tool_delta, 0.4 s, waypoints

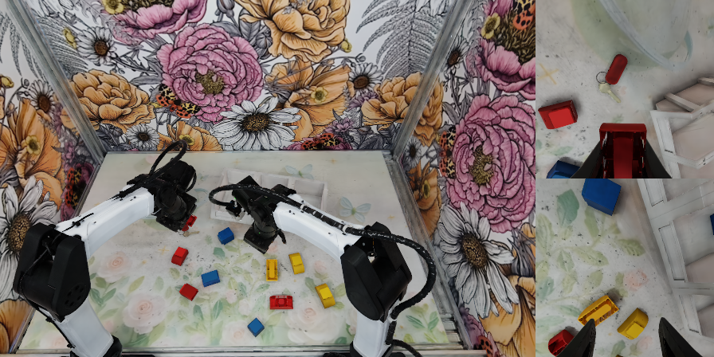R -12 764 448, -7 96 26, 55 -18 82, 56. L -241 767 515, 2 94 35, 47 -32 82, 30. Camera 885, 0 76 65, 100 0 0

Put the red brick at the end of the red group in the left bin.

R417345490516491530501 L476672519470499462470
